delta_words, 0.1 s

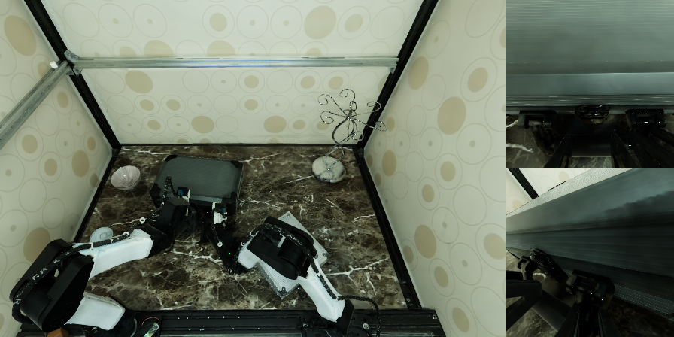R -160 854 463, -48 31 82, 85 41 34, 17. L -223 819 461, 10 68 73, 99 0 -13, 39. Camera 892, 1 77 64, 100 -1 0

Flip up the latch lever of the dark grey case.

R left 4 up 9 away 1 tipaway 1 ccw 1 tipleft 2 close 17 L down 2 near 3 tipaway 1 close 1
